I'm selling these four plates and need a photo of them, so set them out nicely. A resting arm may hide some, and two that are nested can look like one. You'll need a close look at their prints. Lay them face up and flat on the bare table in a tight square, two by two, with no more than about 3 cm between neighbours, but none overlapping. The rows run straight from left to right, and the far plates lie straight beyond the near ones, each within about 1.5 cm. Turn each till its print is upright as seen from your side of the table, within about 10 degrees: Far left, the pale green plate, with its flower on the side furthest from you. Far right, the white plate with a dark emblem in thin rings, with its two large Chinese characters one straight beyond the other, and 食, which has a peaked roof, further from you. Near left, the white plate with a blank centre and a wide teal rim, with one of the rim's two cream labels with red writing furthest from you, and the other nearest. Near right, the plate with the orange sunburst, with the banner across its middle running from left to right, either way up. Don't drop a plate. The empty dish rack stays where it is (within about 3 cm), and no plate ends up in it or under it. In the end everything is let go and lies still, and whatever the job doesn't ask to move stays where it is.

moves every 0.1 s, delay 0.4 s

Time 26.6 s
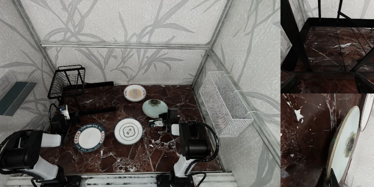C549 R542720385474565571479424562006 L389707380483538591598496520095

R499494504
R500495504
R501494504
R501495504
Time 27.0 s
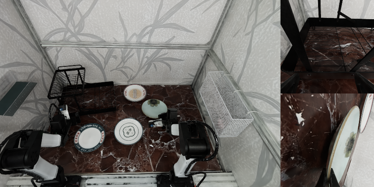C549 R541721385472565571478424561006 L389707380483538591598496520095

R501495504
R501495504
R501495504
R501495504
R501495503
R501496503
R501497502
R501498502
R501498501
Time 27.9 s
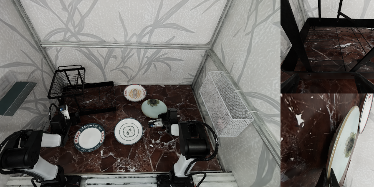C549 R541720385472564572478423560006 L389707380483538591598496520095

hold
hold
R501500502
R500502503502500500494
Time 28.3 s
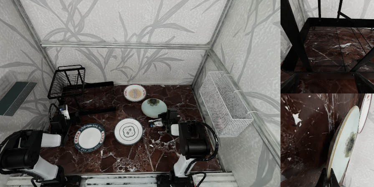C549 R541720386472563572478422559006 L389707380483538591598496520095

R500505503
R500508502
R501518495497500500494
R501526488493500500494
R502530483489500500494
R502534478486500499494
R501532477485500499518
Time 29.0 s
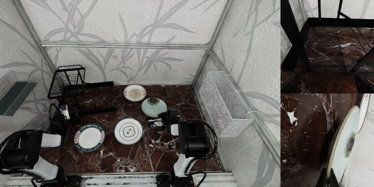C549 R541721387472562574478421558006 L389707380483538591598496520095

R501532477485500499518
R502532477485501499514
R502532477485501499500
R502531477485501499500
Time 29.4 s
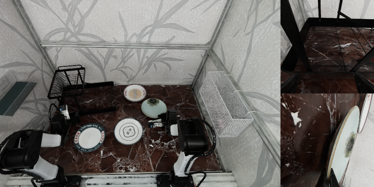C549 R540722387472561574478421557009 L389707380483538591598496520095

R503531477486501499500
R505523470486501499510
R507515463487501499510
R504489467488501499505
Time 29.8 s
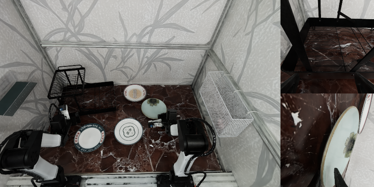C549 R540723387472562574478421558023 L389707380483538591598496520095

R502468472488502499500
R478462471487509497500
R457469463482516494500
R441491448477524495500
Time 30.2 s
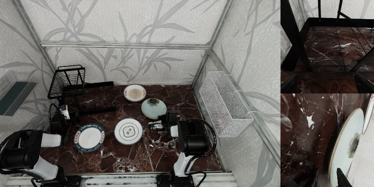C549 R541723382472565571478424561032 L389707380483538591598496520095

R448505442474533494500
R461509442478540494500
R466505446483544494500
R469505448490545494500
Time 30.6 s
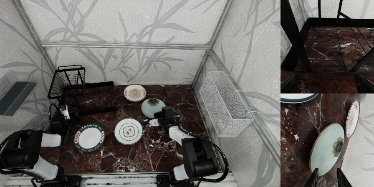C549 R523705376473566570478425563032 L389707380483538591598496520095

R472504450496545493500
R475502451502544492500
R478498454508542490500
R482499457511539489500
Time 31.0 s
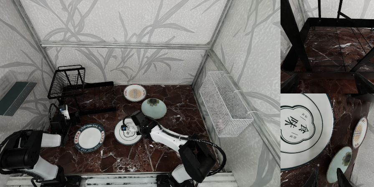C549 R498705359489578562497437578032 L389707380483538591598496520095

R487500460512536487500
R498505467511530487500
R506507474510524487500
R520507483508517486500
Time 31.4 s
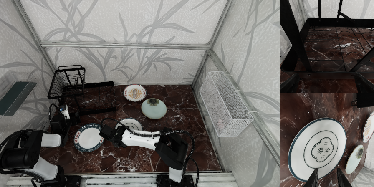C549 R476707343509577563522437575032 L389707380483538591598496520095

R524506489507511486500
R526498495506506486500
R522492499505503487500
R520489500504501488500
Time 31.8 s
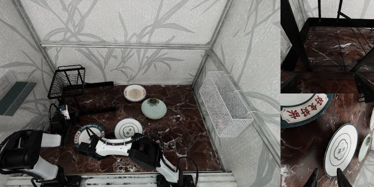C549 R467714333525574562537433564032 L389707380483538591598496520095

R519488501504500488500
R519489501504499488500
R518489501503499488500
R518490500503499488500
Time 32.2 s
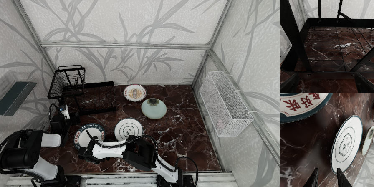C549 R469717331530573562540432561032 L389707380483538591598496520095

R516492499501499489500
R513494498500500491500
R510496498499500493500
R507498498499500496500
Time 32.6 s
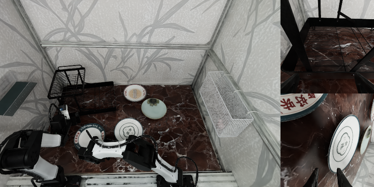C549 R470716332531570564539429559032 L389707380483538591598496520095

R504499499
R502500499
hold
hold
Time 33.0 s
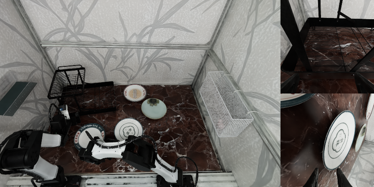C549 R473714332536567565533426558032 L389707380483538591598496520095

hold
R503510503
R505519506
R507525511
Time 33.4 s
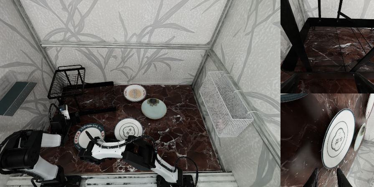C549 R473714332537567565533425558032 L389707380483538591598496520095

R505525514
R505521518500500501495
R505518519501500501495
R503515517501499501489
R503513515501499501492
